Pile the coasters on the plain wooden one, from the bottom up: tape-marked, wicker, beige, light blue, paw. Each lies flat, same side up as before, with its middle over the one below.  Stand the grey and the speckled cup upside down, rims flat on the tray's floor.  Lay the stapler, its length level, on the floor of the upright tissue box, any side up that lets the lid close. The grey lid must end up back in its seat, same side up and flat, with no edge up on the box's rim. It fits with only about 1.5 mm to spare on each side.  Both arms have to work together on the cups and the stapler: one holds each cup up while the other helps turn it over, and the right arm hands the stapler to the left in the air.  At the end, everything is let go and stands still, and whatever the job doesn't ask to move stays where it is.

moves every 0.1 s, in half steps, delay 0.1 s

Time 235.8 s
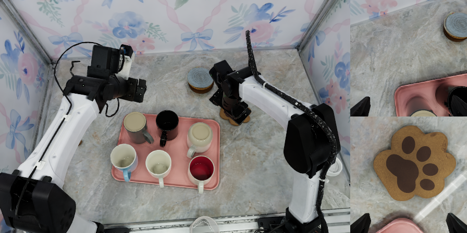C563 R550696353510598516571504430092 L465656356517577562596500473093

R511508489492500493500
R509508489494500494500
R507508492496500496500
R504508496
R502508496
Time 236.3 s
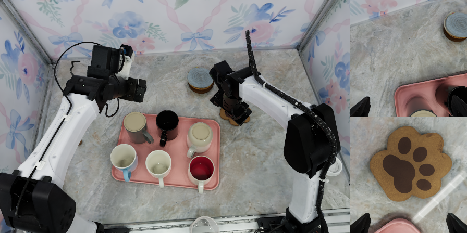C563 R551696352512598515571502430092 L465656356517577562596500473093

R500506496
R500506498
R500506498
R500506498
R500504500
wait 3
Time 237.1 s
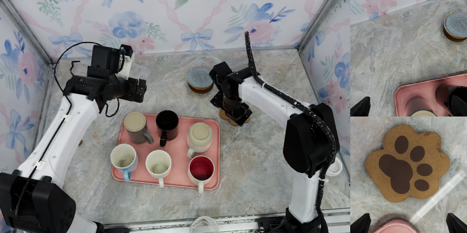C563 R551697351513598514571501430092 L465656356517577562596500473093

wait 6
R498502500
R496508500
R494520494
R495532490
R493542487
R491542491
R492538497
